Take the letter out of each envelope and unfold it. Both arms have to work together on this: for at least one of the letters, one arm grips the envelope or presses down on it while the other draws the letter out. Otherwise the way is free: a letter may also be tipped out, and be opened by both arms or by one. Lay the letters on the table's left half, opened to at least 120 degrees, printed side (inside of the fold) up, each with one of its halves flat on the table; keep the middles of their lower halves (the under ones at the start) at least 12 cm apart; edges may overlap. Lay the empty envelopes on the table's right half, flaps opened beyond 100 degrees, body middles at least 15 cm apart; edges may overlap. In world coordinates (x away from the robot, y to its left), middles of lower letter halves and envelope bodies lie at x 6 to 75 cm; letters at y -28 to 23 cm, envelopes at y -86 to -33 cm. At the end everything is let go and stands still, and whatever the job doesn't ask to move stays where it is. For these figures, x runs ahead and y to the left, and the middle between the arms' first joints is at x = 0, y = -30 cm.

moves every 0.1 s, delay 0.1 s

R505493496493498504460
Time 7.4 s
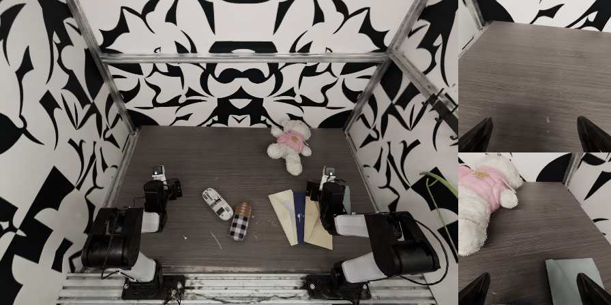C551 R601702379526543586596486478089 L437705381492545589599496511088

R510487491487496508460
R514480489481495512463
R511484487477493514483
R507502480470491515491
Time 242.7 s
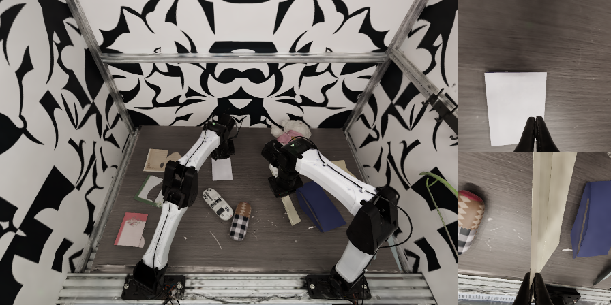C551 R551684354510599502595490529001 L498707415512596526598484511000

R494534492503503474500 L485545480486501510500
R497523494503504481500 L489531487490500507500
R493518493504505484500 L491519490493499506500
R488514493505505486500 L491513491494499505500
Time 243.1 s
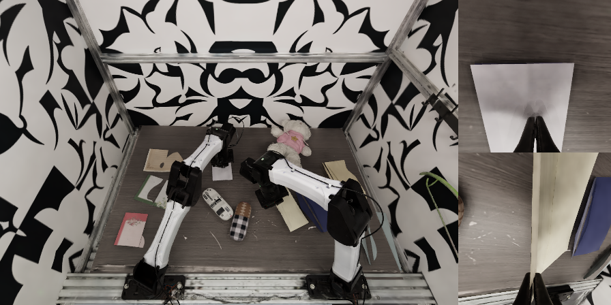C551 R547696351534594503589467532001 L496720411506599514599493509000

R488511493504504487500 L491512490494499505500
R489518490501503487500 L487514489493499506500
R494521490500504487500 L484514488492499506500
R499514491500503488500 L484514487492499506500
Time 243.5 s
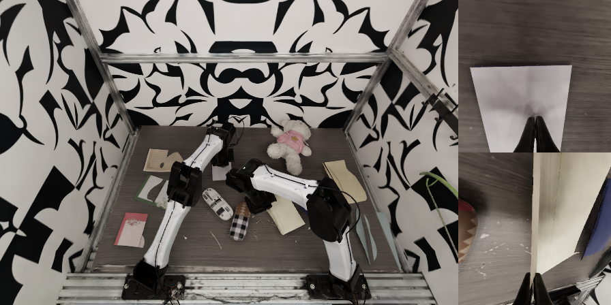C551 R539704350542591504586459530001 L496719411506599514599493509000

R501513491500502488500 L470514486491499506500
R502511492500502489500 L456514486490498507500
R502511494500502490500 L448513486490498507500
R503514495499502491500 L442508487491498507500
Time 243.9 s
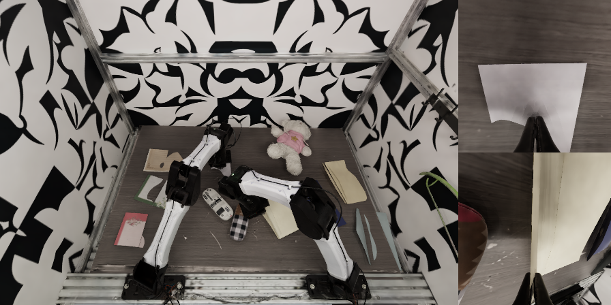C551 R537710349549587503583452530001 L492721410504599510600495508000

R503517495499502492500 L441508486491499506500
R502518494498503494500 L442508485491499506500
R501514494499503496500 L451508484491500506500
R500510494499503498500 L461507485491500506500
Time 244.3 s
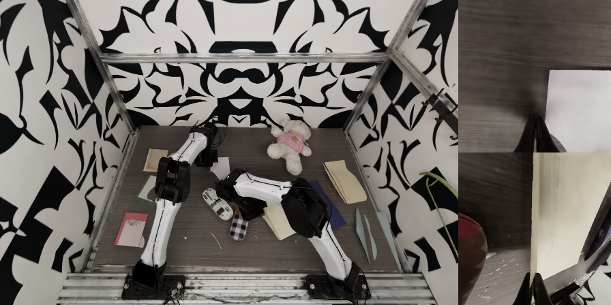C551 R537714349555584502579447532000 L476722410502600506599497510000

R499507494500503499500 L474495485492501506500
R499506495500503499500 L482484484492500505500
R499506495500503499500 L482473484493500500500
R499506495500503499500 L479467485495500495500
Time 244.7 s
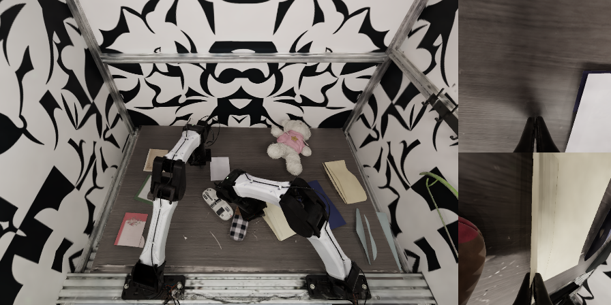C551 R537715349556583502578447532000 L470719410500600505600499509000

R499506494500503499500 L479476483494499495500
R498505495500503499500 L475477483495499493500
R499505495500503499500 L477482482495500493500
R499505494500503499500 L479488480495501493500
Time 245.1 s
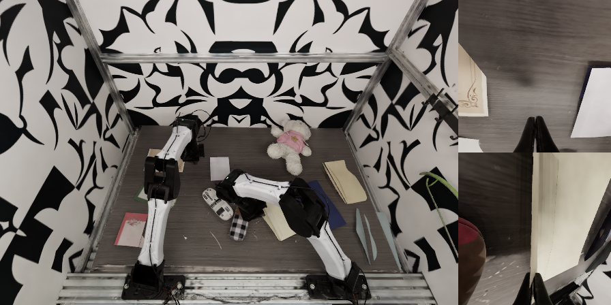C551 R537715349556583501578447532000 L463713410505600505599495510000

R499505495501503500500 L481490483495500493500
R499504495501503500500 L485491485496500494500
R499504495501503500500 L489490488497500494500
R499504496 L492490487497500495500
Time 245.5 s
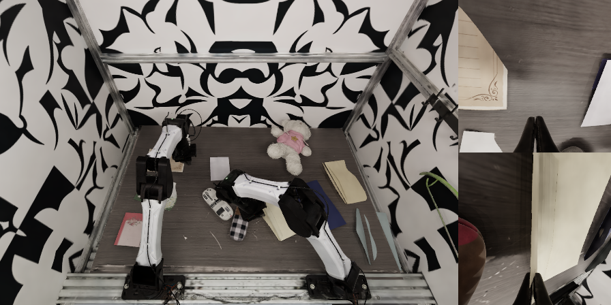C551 R537715349557582502578446532000 L457712408511599503599489510000

R499505496 L492490488498500496500
R499505497 L492490488498500496500
R499505497 L491491488498500496500
R499505498 L492491489498500496500
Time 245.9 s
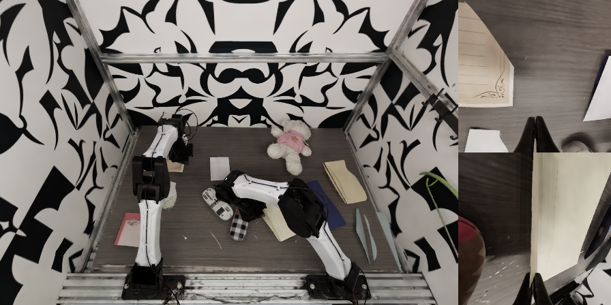C551 R537715349557582502578445531000 L455710408514599503599486509000

R499504498 L495493490497499497500
R499504498 L498493490497499498500
R499504498 L500494490497499498500
R499504498 L500494490497499499500
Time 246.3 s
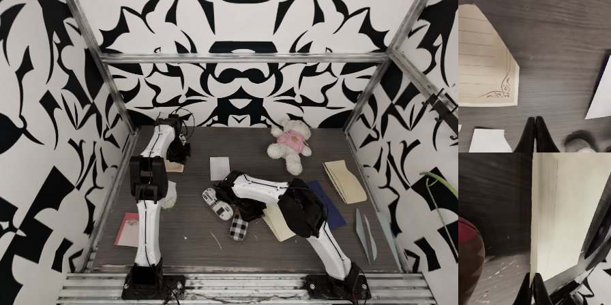C551 R537715348557582502578445530000 L453710408516599503598484509000

R499504498 L500494490497499499500
R499504498 L499494490497499499500
R499504498 L499495491
R499504498 L499498493
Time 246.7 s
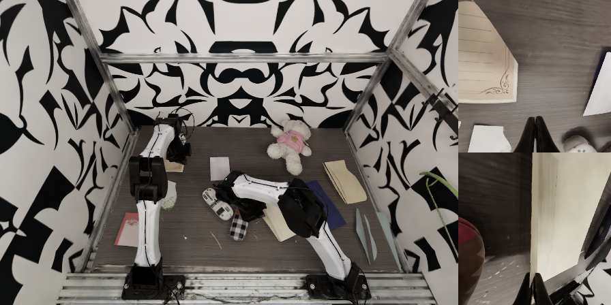C551 R537715348557582502578445530000 L453709407517599503598483509000

R499504498 L498501495
R499504498 L499503497
R499504498
R499504498
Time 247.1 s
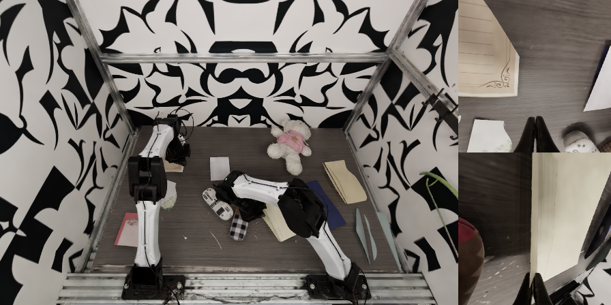C551 R537715348557582502578445530000 L453708405517599501598483510000

R499504498
R498504498
R498504498500501502514
R498504499500501502514
R493492498501500503511
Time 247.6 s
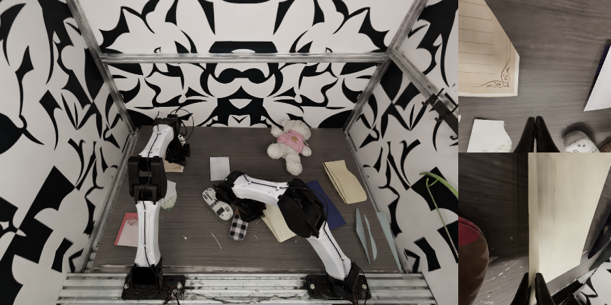C551 R536717348555583501580447528008 L453709405517599501598483510000

R492476499502498501500
R489462500505498504500
R487452502507498508500
R495446507507499510500
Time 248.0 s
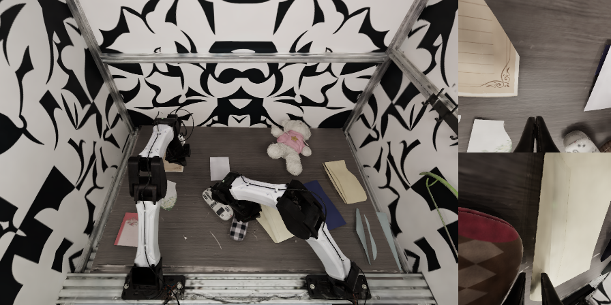C551 R531717348550587503584451525014 L453709405517599501598483510000

R498440514507500513500
R499443523507500515500
R501449528507500516500
R502462532505501518500
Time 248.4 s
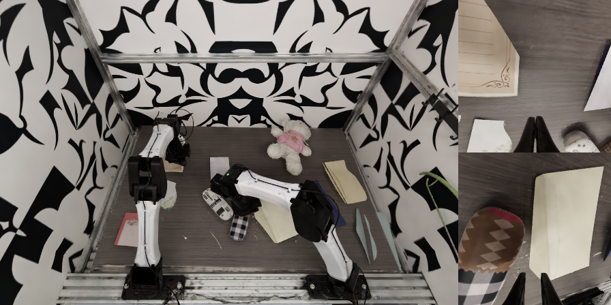C551 R527706351537593508590462520014 L453709405517599501598483510000

R499471533503501521500
R494476536501501523500
R491479538499501524500
R488479540498501525500 L504501501
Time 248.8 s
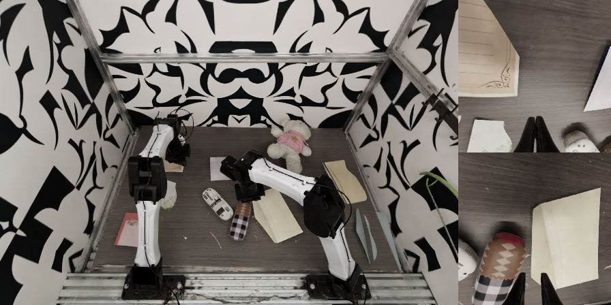C551 R526702360518598507597481512014 L453709405517599501598483510000

R485479544498501527500 L507502502
R484484543497501526500 L517505503
R485490541495501525500 L525509504500501500500
R486491538496501525500 L536514505
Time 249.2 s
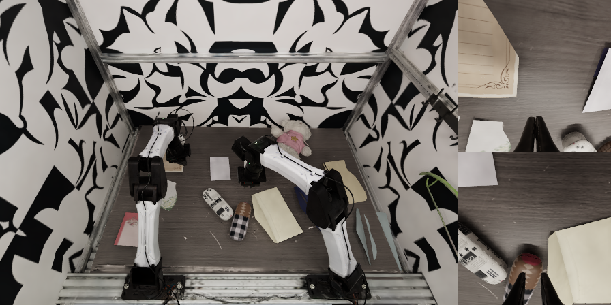C551 R522700374492600504600508504014 L454708405517599501598483511000

R486489536497501526500 L541518507
R487488534500501526500 L539523508
R486488534503502527500 L535529508498500501500
R485491534505503527500 L525534504497500501500
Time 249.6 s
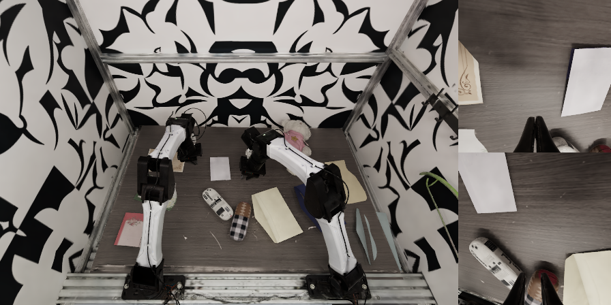C551 R519702384468595499595531496014 L467709407518598504598482508000

R486495534505504527500 L518535502497500501500
R486497536506505528500 L512531502
R485498541507506528500 L510531500497500501500
R485504544507504524500 L508530498496500501500
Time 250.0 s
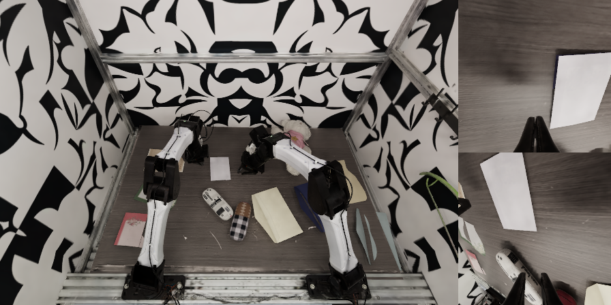C551 R515705392446584503583554489014 L472713409518598505598481508000

R485508546507503520500 L510529496495500502500
R486509545506502516500 L510526495495500502500
R490496536507501512500 L508525495495501502500
R492492531509501510500 L508522497496501502500
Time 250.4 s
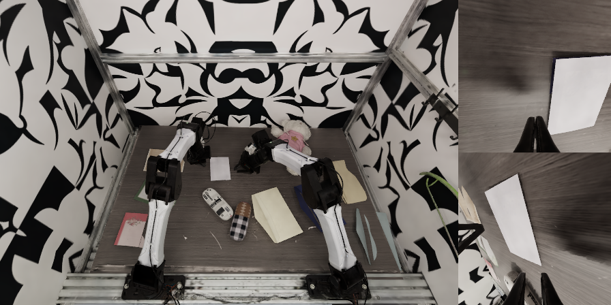C551 R511715402433574505572567483014 L475715409518598504598481508000

R493492524509501509500 L508521498496501502500
R494497523509500508500 L509520499497500502500
R497501519507500506500 L509518499497501502500
R499501515506500504500 L506517498497501502500
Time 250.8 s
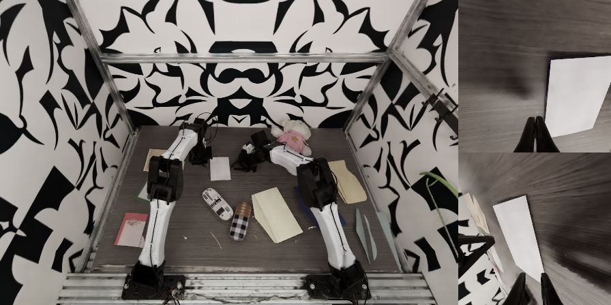C551 R508718407428568508567573484014 L477716409518598504598481508000

R500498513506500503500 L503517498497501502500
R500495512507499502500 L502518497496500502500
R501497510506499501500 L501518497496500502500
R502498508506499501500 L501518497496500502500
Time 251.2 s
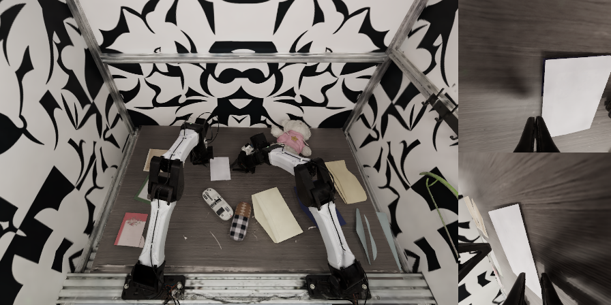C551 R507721408426567509565574484014 L477716409518598504598481508000

R502498508505499501500 L501516496496501502500
R503499508505499500500 L501510497
R503502507505499500500 L501502498
R504502507504499499500 L500498499
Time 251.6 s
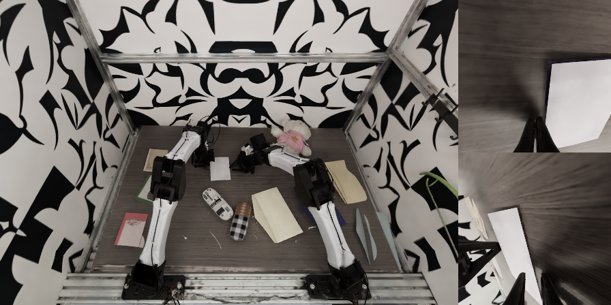C551 R507722409425566510564575485014 L478721408518598501598482508000

R505502506504500499500 L499498499
R506501505503500498500 L499498500
R507502505503500498500 L499498500
R507502505503500498500 L499498500
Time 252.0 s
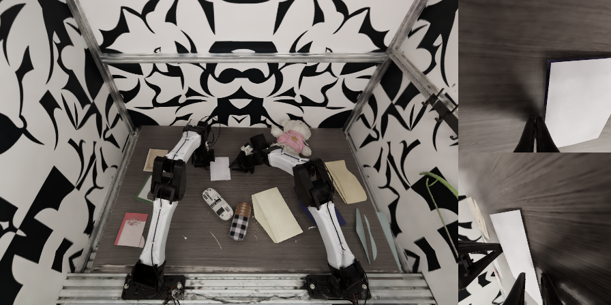C551 R506722409425565511563576486014 L478721408517598500598483508000

R507502505503500498500
R505502504503500498500
R504502503503499498500
R504502503503500498500
R504501503
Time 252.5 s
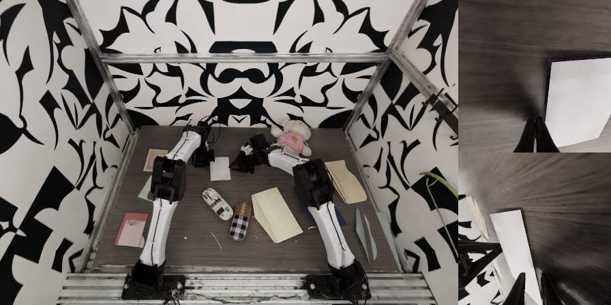C551 R506722409425565511564576487014 L478721408517599500598483508000

R504501502
R503501501
R503501501
R503501500
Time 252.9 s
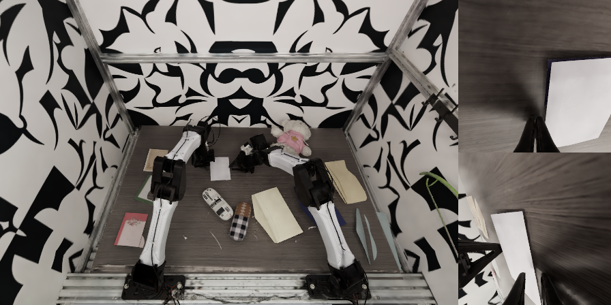C551 R506722410425565512564576489014 L478721408517599500598483508000

R503501500
R503501500
R503504499498501499487 L501499501
R504508499498501499487 L503499501
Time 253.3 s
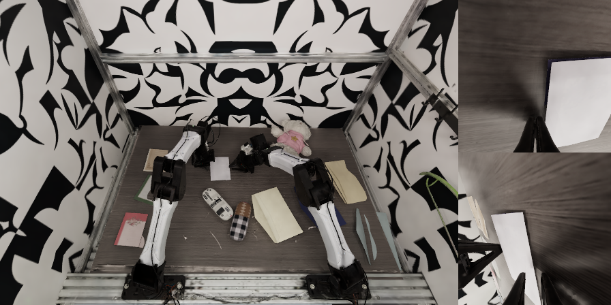C551 R507722410425565512564576489009 L478721408517599500598483508000

R502506498 L506499501
R499504497 L508499501
R499504497 L515499502
R499504497 L520499503
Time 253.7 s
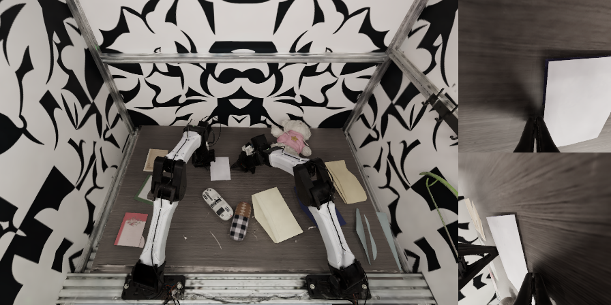C551 R508723410426566513565576489000 L479721408517599500598483508000

R499504497 L520502503
R499504497 L517509500
R499504497 L508516496495498501500
R499504497 L502517495495497501500
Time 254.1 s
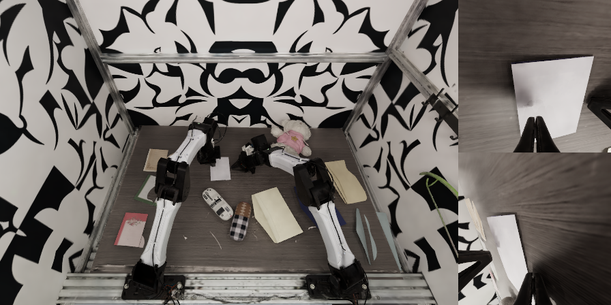C551 R508723410425565513564576489000 L485717410518598504598481505000

R499504497 L498514496497498494500
R499504497 L497512497498498486500
R499504497 L494507498500499480500
R499504498 L491494505504499474500
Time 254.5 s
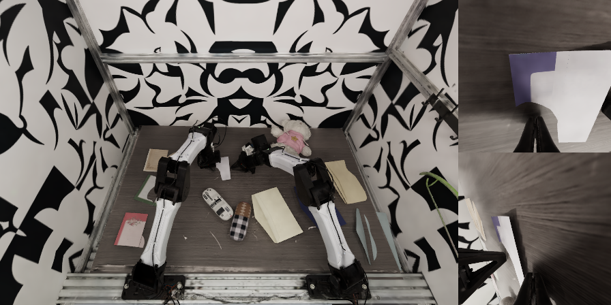C551 R508723410425565513564576489000 L485721407523597500597478508000

R499504498 L490494507505500473500
R499504498 L493493508506501475500
R500504498 L499492508506502478500
R500503499 L502490507506502479500
